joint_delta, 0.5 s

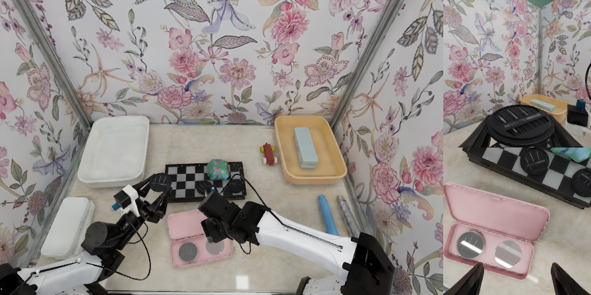R joints 58 80 60 -44 14 27, 207 -51 136, 43 23 -87, 46 -89 0, 75. L joints -34 63 9 77 5 -3, 254 114 278, 72 -59 37, -64 -77 1, 60. Camera -128 -48 898, 64 -1 -77, 0 -100 1

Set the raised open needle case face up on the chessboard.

R330610985151296113505 L338586534554424534493
